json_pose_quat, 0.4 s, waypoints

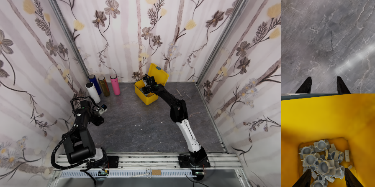R 595 1 74, 60 31 -73, 47 -88 1, 55. L 270 362 78, 28 -20 -94, -58 -82 0, 41. Camera -131 62 897, 63 -1 -77, -1 -100 1
{"right": {"position": [0.595, 0.001, 0.074], "rotation": [0.082, -0.903, -0.228, -0.355], "gripper": 0.055}, "left": {"position": [0.270, 0.362, 0.078], "rotation": [0.053, 0.938, -0.298, 0.168], "gripper": 0.041}}

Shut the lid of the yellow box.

{"right": {"position": [0.552, -0.043, 0.231], "rotation": [0.096, -0.874, -0.240, -0.411], "gripper": 0.056}, "left": {"position": [0.270, 0.362, 0.079]}}
